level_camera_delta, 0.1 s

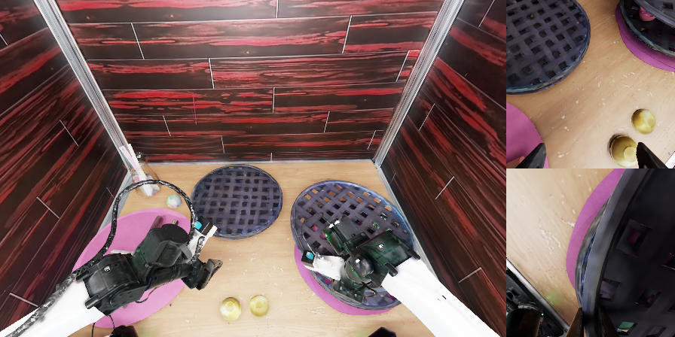R 214 652 226, 2 99 16, 43 -16 89, 14. L -132 597 274, 48 71 52, 77 -4 -64, 76. Camera 796, -2 71 70, 100 3 0

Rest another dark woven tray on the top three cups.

R519516488497510495486 L500500500500500500501
